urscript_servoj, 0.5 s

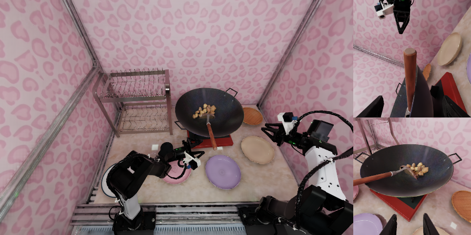R joints -37 71 61 -36 -68 -43, 319 -347 290, 75 59 -28, 62 -79 -2, 30. L joints -37 103 35 74 41 64, 281 -38 199, 22 -97 8, -35 -15 -92, 75. Camera -96 80 871, 66 0 -75, -3 -100 -3
servoj([-0.6373, 1.2343, 1.0584, -0.6234, -1.1800, -0.7478]) # right
rq_move(173) # right
servoj([-0.6393, 1.7925, 0.6159, 1.2839, 0.7230, 1.1236]) # left
rq_move(52) # left

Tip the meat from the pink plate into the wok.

rq_move(171) # right
servoj([-0.5509, 1.5744, 0.5642, 1.1768, 0.8493, 1.0853]) # left
rq_move(50) # left
